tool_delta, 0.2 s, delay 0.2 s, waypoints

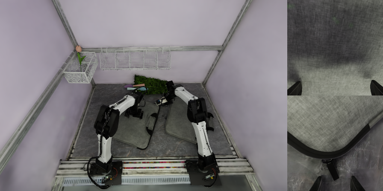R 170 855 610, -38 92 8, -41 -24 88, 35. L -71 820 451, -1 100 -2, 98 1 -17, 88. Camera 875, 0 77 64, 100 0 0

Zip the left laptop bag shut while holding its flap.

R502497507501500500499 L489497528503492500499
